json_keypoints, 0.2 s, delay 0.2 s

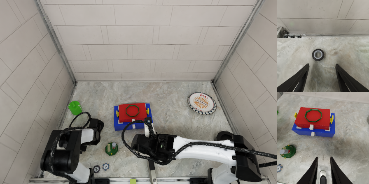R 202 8 160, 69 11 -71, 17 -98 2, 29. L 217 432 33, 10 80 -59, 99 -9 5, 67. Camera -122 66 886, 65 -1 -76, -1 -100 1
{"right": {"points": [118.5, -5.0, 245.9, 197.2, 31.9, 159.5, 205.8, -16.6, 160.7]}, "left": {"points": [205.1, 335.8, 103.9, 260.4, 428.4, 35.7, 174.0, 436.0, 31.2]}}

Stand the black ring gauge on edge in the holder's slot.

{"right": {"points": [117.8, -7.9, 256.4, 197.4, 30.6, 171.8, 205.8, -16.8, 171.8]}, "left": {"points": [196.7, 338.2, 100.3, 248.2, 433.9, 32.8, 160.2, 440.5, 32.7]}}
